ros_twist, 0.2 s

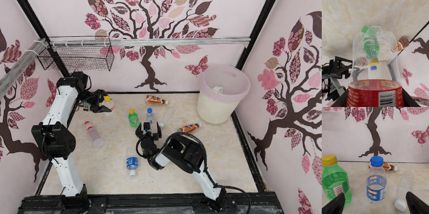R 378 5 127, 100 1 -1, 1 -100 3, 89. L 437 215 237, 19 -61 -77, 98 8 18, 59. Camera -115 -58 887, 63 -1 -77, -2 -100 -1

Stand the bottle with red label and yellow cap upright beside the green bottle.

right_twist: {linear: {x: 0.000, y: 0.000, z: 0.000}, angular: {x: 0.00, y: 0.00, z: 0.00}}
right_gripper: {position: 0.089}
left_twist: {linear: {x: 0.033, y: -0.004, z: -0.132}, angular: {x: -0.21, y: 0.19, z: 0.03}}
left_gripper: {position: 0.045}
